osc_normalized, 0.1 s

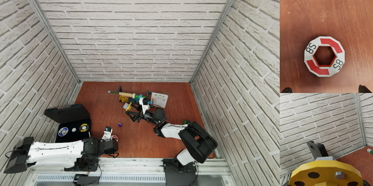R 265 5 265, 34 92 19, 92 -28 -28, 76. L 111 139 73, 45 -10 -89, -15 -99 3, 77. Camera -112 -58 881, 63 0 -78, 1 -100 0

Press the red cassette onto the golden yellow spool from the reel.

[0.000, 0.000, 0.000, 0.000, 0.000, 0.000, -0.48, -0.002, -0.007, -0.009, -0.002, 0.002, -0.008, -0.64]
